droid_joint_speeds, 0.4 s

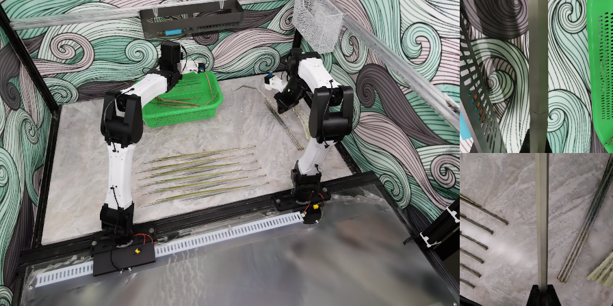R joints -9 81 72 -70 -11 -35, 279 -314 172, 23 16 -96, 46 -89 -3, 6. L joints -30 123 107 -1 -20 92, 576 24 262, 95 -16 -28, -25 20 -95, 2. Camera -509 94 929, 63 -17 -75, -26 -97 0

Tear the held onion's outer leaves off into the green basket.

[-0.15, 0.16, -0.01, 0.08, 0.15, 0.28, 0.97, 0.09, 0.13, -0.05, -0.04, -0.04, 0.07, 0.99]
